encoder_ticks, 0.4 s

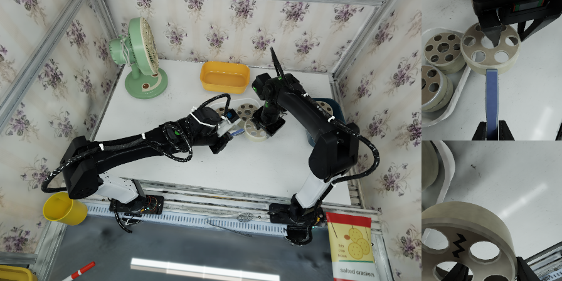R joints 26 101 89 -81 1 69, 271 -166 149, -2 -1 -100, -67 -74 3, 42. L joints -57 77 56 -18 2 0, 217 -30 191, 42 -65 -63, -84 -54 0, 10. Camera -196 8 894, 49 3 -87, 7 -100 0
2338,3193,3058,1123,2057,2835,42,1395,2921,2684,1846,2069,2050,10

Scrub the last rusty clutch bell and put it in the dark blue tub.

2120,3136,2975,1181,2076,2566,0,1374,2969,2703,1888,2015,2012,0
